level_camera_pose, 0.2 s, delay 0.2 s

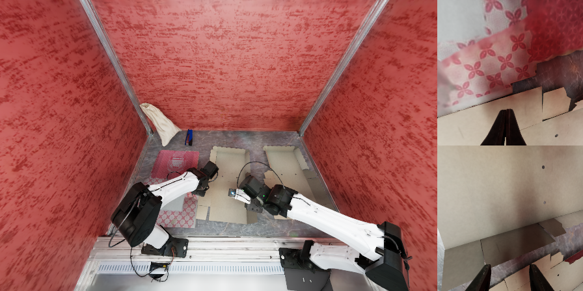R 146 666 239, -13 90 40, 22 -37 90, 40. L -94 757 328, -12 94 30, 24 -27 93, 0. Camera 800, 1 77 63, 100 -1 0
R536666310487590540522463590040 L476689332488594530524473593000

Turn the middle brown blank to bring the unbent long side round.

R536666310487590541522463590040 L477687333493594533531471591038
